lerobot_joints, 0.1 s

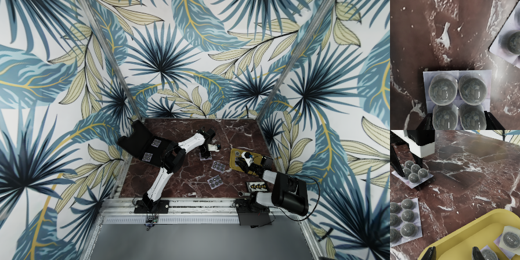R joints -23 78 17 10 -60 -47, 273 -265 75, 63 66 -41, 72 -69 -1, 34. L joints -42 134 113 -63 9 41, 335 -39 41, -5 -18 -98, -99 -9 7, 50. Camera -103 63 900, 62 -2 -78, -1 -100 2
{"right_j1.pos": -23.3, "right_j2.pos": 77.5, "right_j3.pos": 16.5, "right_j4.pos": 10.3, "right_j5.pos": -59.8, "right_j6.pos": -46.8, "right_grip.pos": 37, "left_j1.pos": -42.4, "left_j2.pos": 134.5, "left_j3.pos": 113.2, "left_j4.pos": -62.6, "left_j5.pos": 9.0, "left_j6.pos": 41.1, "left_grip.pos": 53}

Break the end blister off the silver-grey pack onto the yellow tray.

{"right_j1.pos": -11.9, "right_j2.pos": 81.5, "right_j3.pos": 11.7, "right_j4.pos": 32.6, "right_j5.pos": -56.0, "right_j6.pos": -31.5, "right_grip.pos": 36, "left_j1.pos": -41.7, "left_j2.pos": 122.3, "left_j3.pos": 100.9, "left_j4.pos": -56.7, "left_j5.pos": 7.5, "left_j6.pos": 32.8, "left_grip.pos": 50}
